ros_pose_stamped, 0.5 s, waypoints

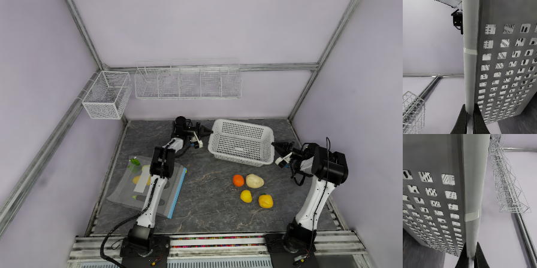R 452 -338 106, 52 85 0, 0 0 100, 8. L 548 4 105, -13 -99 1, 0 -1 -100, 8. Camera -116 78 886, 64 -2 -77, -2 -100 0
right_pose: {position: {x: 0.4525, y: -0.3377, z: 0.1056}, orientation: {x: 0.193, y: 0.680, z: 0.681, w: 0.192}}
right_gripper: {position: 0.0078}
left_pose: {position: {x: 0.5478, y: 0.0043, z: 0.1054}, orientation: {x: -0.046, y: -0.704, z: 0.708, w: 0.045}}
left_gripper: {position: 0.0077}

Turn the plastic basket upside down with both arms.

right_pose: {position: {x: 0.4334, y: -0.3323, z: 0.1406}, orientation: {x: 0.266, y: 0.653, z: 0.694, w: 0.146}}
right_gripper: {position: 0.0000}
left_pose: {position: {x: 0.5291, y: 0.0082, z: 0.1357}, orientation: {x: 0.019, y: -0.706, z: 0.700, w: 0.110}}
left_gripper: {position: 0.0006}
